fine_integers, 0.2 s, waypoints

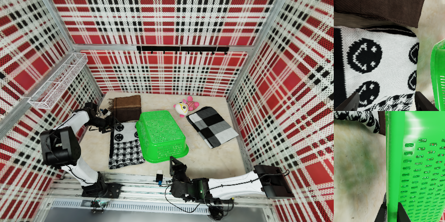R 138 -77 159, 88 41 -23, 30 -11 95, 9. L 355 299 113, 25 -52 -82, 25 -78 57, 70. Camera -90 -62 862, 62 3 -79, 4 -100 0
13823,-7743,15903,13295,16447,14970,950,35456,29943,11294,25103,4215,2271,6983

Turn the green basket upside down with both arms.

14527,-11542,9526,12391,16961,12107,0,35012,35291,9430,26898,3347,368,6983
